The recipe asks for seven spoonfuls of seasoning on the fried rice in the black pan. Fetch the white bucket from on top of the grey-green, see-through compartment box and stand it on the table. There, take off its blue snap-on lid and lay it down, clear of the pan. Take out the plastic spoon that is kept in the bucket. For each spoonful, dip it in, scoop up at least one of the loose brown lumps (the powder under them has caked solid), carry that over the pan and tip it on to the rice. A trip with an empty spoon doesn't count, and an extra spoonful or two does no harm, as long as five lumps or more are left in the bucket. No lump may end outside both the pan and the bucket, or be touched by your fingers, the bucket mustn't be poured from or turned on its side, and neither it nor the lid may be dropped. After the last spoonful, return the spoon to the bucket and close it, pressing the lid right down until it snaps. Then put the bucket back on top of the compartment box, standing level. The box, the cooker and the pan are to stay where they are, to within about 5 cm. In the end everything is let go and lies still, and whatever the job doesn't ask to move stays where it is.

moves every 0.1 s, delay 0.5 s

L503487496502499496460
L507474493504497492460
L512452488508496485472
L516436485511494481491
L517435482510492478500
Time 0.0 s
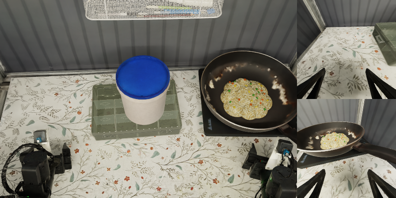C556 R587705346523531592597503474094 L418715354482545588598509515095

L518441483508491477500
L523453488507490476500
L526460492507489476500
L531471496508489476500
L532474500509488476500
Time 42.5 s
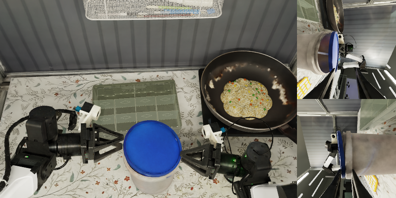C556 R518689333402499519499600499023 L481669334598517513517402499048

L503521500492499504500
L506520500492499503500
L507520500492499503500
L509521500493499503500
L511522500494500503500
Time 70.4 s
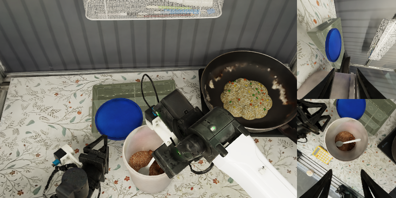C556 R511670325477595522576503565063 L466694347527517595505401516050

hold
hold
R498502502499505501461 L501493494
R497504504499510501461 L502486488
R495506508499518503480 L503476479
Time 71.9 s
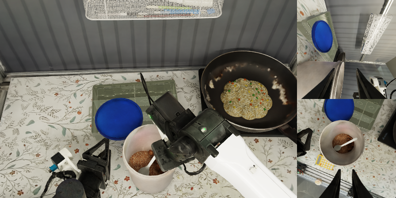C556 R509673327483595527592506539025 L471677335533508594503400507050

R491505518502531506500 L510490458517518513500
R493505516502531506500 L516493472514515512500
R493505517501532507500 L520498487511512511500
R495506516501532506500 L517505496506508510500
R495507516501532506500 L511503498504506506500
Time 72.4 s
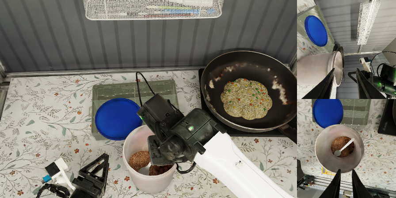C556 R506677331488595529599510507025 L472672321547497588514402489050

R496508514500531505500 L504493496504504501500
R497509512499531504500 L501489496504503499500
R499515512498531502500 L501490497503502498500
R501522512496530500500 L500490497503502498500
R505534508492523495500 L500492498503501499500
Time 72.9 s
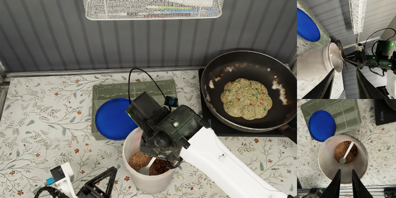C556 R503679336492594533595516475025 L477674317557497582524405480050

R507539505490515491500 L500494499
R510535502491509490500 L500496499
R512529501492505491500 L500498500
R512522501494504493500
R511518502496503494500
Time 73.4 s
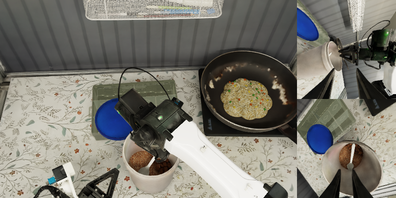C556 R500685341500595531581518445025 L478672316559495581523406477050

R510517503496503495500
R510514503497503495500
R510513503498502496500
R510512503499502497500
R510513503499502497500
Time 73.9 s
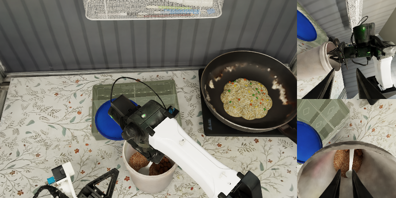C556 R500697341509597521580506440025 L478671316559493580523406475050

R510514503499502497500
R509511503
R509509503
R509506503
R510506502
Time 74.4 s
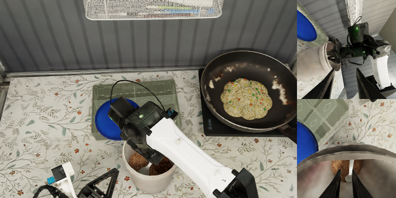C556 R500702341511597519579503439025 L478671316559493580523406475050

R510506501499502498500
R510506501499502497500
R510506501499502497500
R510506501499502497500
R510505501499502498500
